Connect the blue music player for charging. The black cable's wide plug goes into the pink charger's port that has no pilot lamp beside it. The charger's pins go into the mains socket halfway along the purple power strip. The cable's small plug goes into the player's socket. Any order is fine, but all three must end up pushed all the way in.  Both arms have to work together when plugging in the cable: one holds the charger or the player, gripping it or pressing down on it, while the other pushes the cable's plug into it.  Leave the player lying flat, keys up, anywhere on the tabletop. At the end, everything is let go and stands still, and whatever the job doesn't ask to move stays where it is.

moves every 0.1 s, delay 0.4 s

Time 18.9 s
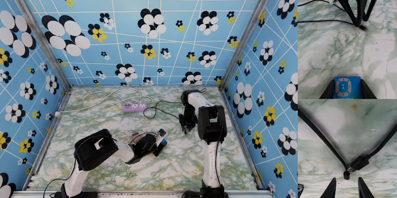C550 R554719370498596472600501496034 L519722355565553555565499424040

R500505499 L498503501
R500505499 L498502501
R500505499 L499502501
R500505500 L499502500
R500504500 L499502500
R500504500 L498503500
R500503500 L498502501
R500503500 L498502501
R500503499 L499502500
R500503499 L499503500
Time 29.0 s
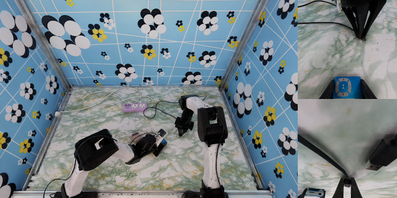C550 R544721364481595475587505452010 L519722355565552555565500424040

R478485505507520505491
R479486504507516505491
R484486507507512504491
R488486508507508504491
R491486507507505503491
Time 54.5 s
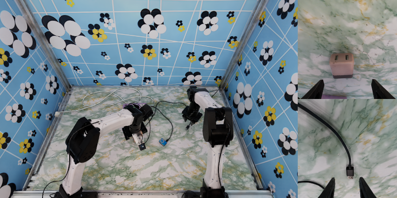C550 R559715381496600496578500437037 L478711361490598515410498457076

R499505496499497500500 L503504501
R499510493499495500500 L504511502
R499514492499494500500 L504517502
R499513495500494500500 L502521500
R498509499502495501500 L500524498
R498505502502496501500 L499523496497500502500
R498504501501497501500 L498523496497500502500
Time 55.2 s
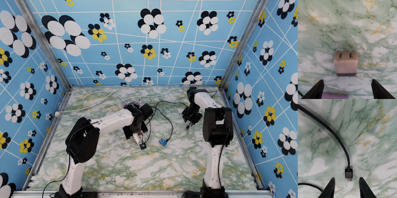C550 R559718379497600494579499439037 L480711362492598518410501457076

R498504502 L497525495497500503500
R498506500 L496527495496500503500
R498508499 L496527495496500503500
R498510498 L496526495496500503500
R498508498 L496523495497500503500
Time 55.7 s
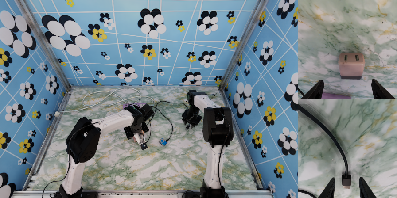C550 R560720379497600496581500442037 L481714363494598519410503457076

R498507498 L496520495497500503500
R498506497 L495518495497500503500
R498506497 L495518494497500503500
R498506496 L495518494496500504500
R498506496 L495517494496500504500
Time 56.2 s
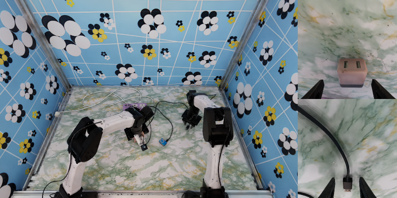C550 R560721380497600497581501442037 L481717363494598519410503457076

R498506496 L495516494496500504500
R498506496 L495515495497500503500
R498506496 L495515495497500503500
R498505497 L495515495497500503500
R498504498 L495515494497500503500
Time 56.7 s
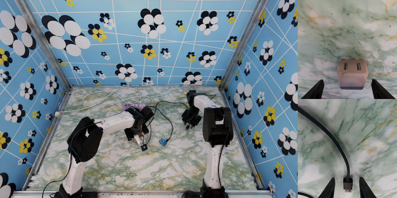C550 R560721380497600497581501442037 L481717363494598519410503457076

R498502499 L495515494497500503500
R498501499 L495515494497500503500
R498501499 L495515495497500503500
R498501499 L495514494497500503500
R498501499 L496513495497500503500
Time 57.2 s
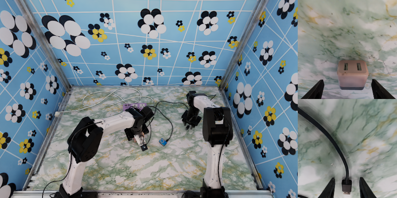C550 R560722379497600496582500442037 L481718363494598519410503457076

R498501499 L496512496497500503500
R498501499 L496512496497500503500
R498501499 L496512496497500503500
R498501499 L497511496497500503500
R498501499 L497510496497500503500
R498501499 L497508497498500502500
